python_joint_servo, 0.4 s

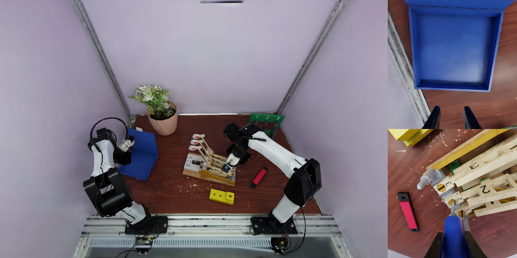R joints 34 98 89 -80 2 -104, 265 -140 154, 2 -2 -100, 69 72 0, 23. L joints 30 90 76 -68 8 46, 276 437 142, 19 -6 -98, -29 -96 0, 24. Camera -123 67 884, 64 1 -77, 0 -100 -1
right.servo_j([0.588, 1.712, 1.554, -1.399, 0.033, -1.807])
right.gripper.move(0.023)
left.servo_j([0.517, 1.568, 1.320, -1.180, 0.143, 0.811])
left.gripper.move(0.024)

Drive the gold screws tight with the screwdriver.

right.servo_j([0.581, 1.727, 1.559, -1.403, 0.036, -1.797])
right.gripper.move(0.012)
